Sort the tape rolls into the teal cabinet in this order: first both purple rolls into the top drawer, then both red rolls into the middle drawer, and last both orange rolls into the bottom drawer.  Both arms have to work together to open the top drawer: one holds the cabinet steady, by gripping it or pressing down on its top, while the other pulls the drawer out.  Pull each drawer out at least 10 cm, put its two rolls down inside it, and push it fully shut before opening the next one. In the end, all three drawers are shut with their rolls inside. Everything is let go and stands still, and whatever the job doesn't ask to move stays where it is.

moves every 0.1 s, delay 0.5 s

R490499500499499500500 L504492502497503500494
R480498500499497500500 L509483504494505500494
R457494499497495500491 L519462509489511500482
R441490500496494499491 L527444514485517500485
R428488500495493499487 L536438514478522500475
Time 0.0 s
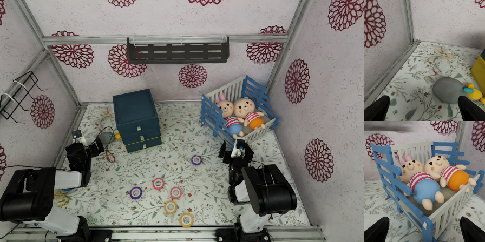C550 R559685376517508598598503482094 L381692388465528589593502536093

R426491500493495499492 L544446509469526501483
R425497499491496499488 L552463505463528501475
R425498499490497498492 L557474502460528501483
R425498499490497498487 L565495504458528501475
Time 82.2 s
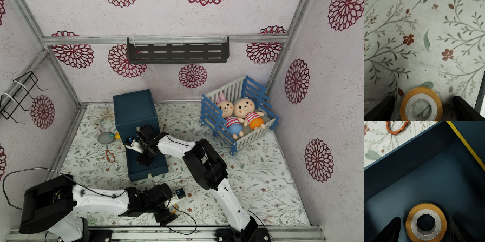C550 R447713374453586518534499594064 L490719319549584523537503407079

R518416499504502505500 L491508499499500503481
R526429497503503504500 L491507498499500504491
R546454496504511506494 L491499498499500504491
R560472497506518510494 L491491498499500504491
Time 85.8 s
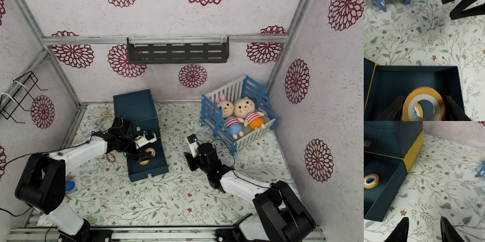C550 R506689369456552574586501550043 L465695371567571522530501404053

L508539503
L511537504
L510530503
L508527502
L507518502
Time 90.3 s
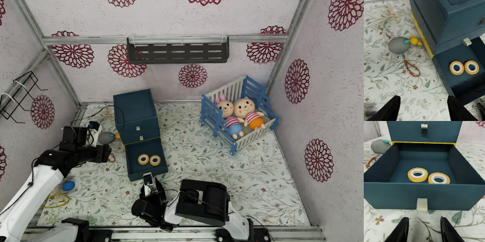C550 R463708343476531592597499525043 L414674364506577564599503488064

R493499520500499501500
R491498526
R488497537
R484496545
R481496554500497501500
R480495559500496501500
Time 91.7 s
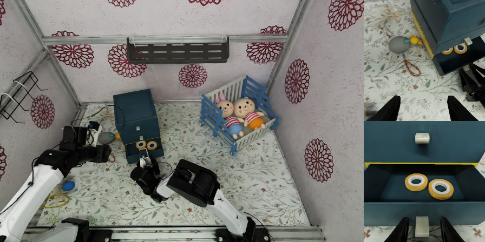C550 R454709374478531592597500523043 L414675364506577564599503488064

R497500510
R498500508
R499500506
R500500506
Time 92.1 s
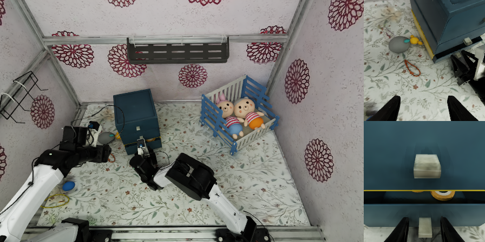C550 R450708385477531592597501524043 L414675364506577564599503488064

R500500505
R500500505
R500499505
R500499504
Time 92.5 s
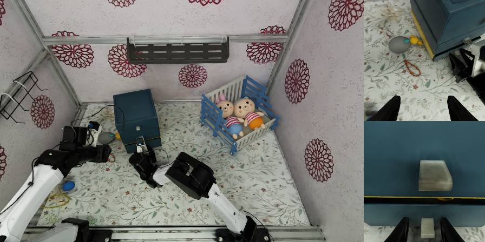C550 R449708387477532592597500525043 L414675364506577564599503488064

R500499503
hold
hold
hold
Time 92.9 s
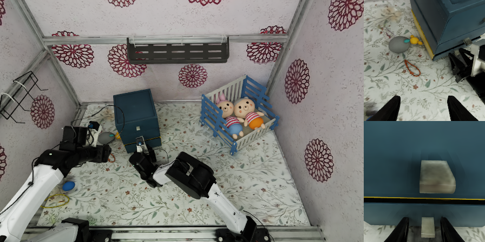C550 R448708387476532591597500526043 L414675364506577564599503488064

hold
R503498490
R506497480
R512485461500500501510
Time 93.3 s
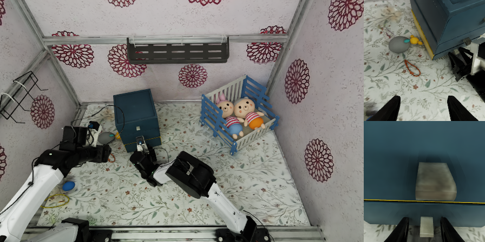C550 R449708388475533591596500526043 L414675364506577564599503488064

R516469447500500501510
R511444443502501504519
R508431448503502506514
R511445462502503505513
R516468472500504501506
R517491484498505498500
R514501489498504497500
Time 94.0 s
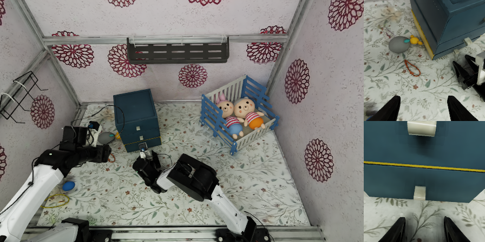C550 R453710378475536590596496528055 L414675364506577564599503488064

R511500491499503498500
R509497492
R508495492
R507495492
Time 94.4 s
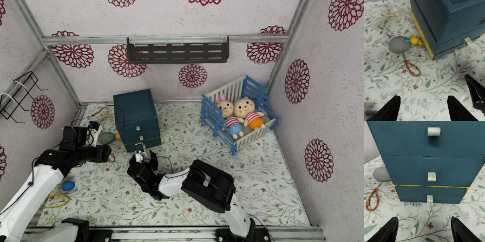C550 R453692367472531591596502529070 L414675364506577564599503488064

R505494493
R503493496
R502496499
hold
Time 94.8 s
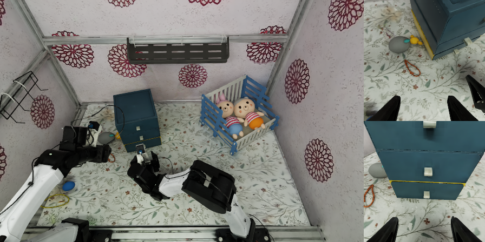C550 R454693367474533591596500528070 L414675364506577564599503488064

hold
hold
hold
hold
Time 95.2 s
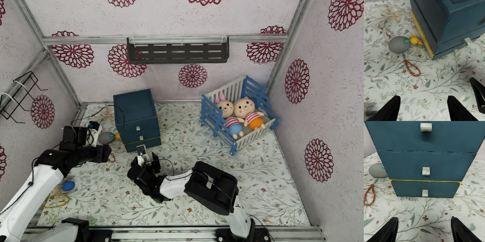C550 R456692365475533591596500526070 L414675364506577564599503488064

hold
hold
hold
hold
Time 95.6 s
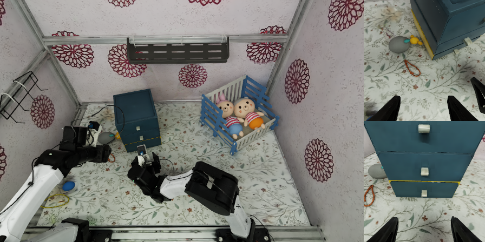C550 R456691365475532591597500526070 L414675364506577564599503488064

hold
hold
hold
hold
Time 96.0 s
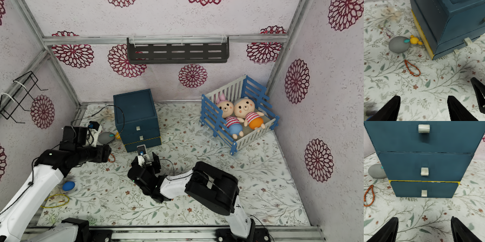C550 R456691365475532591597500526070 L414675364506577564599503488064

hold
hold
hold
hold
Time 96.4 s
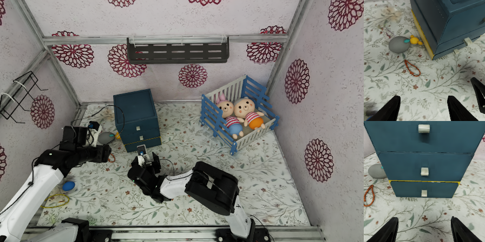C550 R456691365475532591597500526070 L414675364506577564599503488064

done
